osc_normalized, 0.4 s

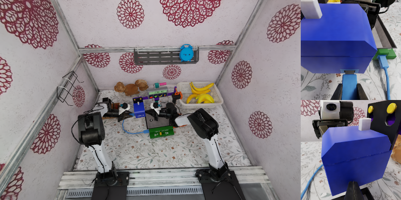R 400 89 124, 22 97 -9, 97 -21 6, 0. L 382 210 121, 15 -88 -45, -99 -14 -5, 20. Camera -121 67 881, 64 -1 -77, -3 -100 -2

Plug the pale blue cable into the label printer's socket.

[0.000, 0.000, 0.000, 0.000, 0.000, 0.000, 1.00, 0.000, -0.065, 0.018, -0.016, -0.016, -0.014, 1.00]
